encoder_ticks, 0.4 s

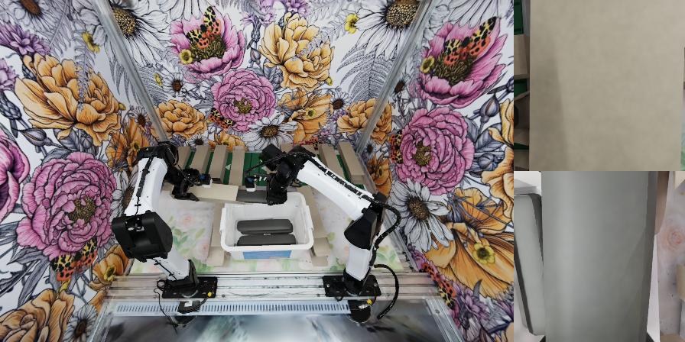R joints 46 106 113 -82 -7 -39, 252 -6 226, 10 28 -95, 99 -8 8, 47. L joints 9 91 94 -88 25 107, 291 278 224, 13 -41 -90, -97 12 -19, 69. Camera -176 30 853, 67 2 -74, 0 -100 -3
2570,3253,3331,1120,1968,1606,47,2155,3087,3118,1042,2337,3261,69

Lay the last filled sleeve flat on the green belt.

2626,3402,3492,1107,1985,1671,36,2176,3077,3058,1084,2367,3279,63
